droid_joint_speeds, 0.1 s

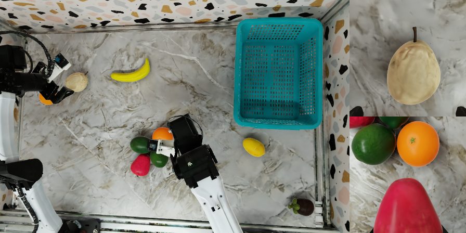R joints 26 104 87 -65 -12 -54, 316 -109 131, 4 25 -97, 99 -16 -1, 49. L joints 7 151 153 -81 12 52, 536 333 83, 20 -19 -96, -72 -69 -1, 93. Camera 361 -167 854, 7 12 -99, 1 -99 -12

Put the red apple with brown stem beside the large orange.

[0.12, 0.04, -0.16, 0.16, -0.01, -0.10, 0.60, 0.01, 0.01, 0.04, -0.01, 0.01, 0.02, 0.00]
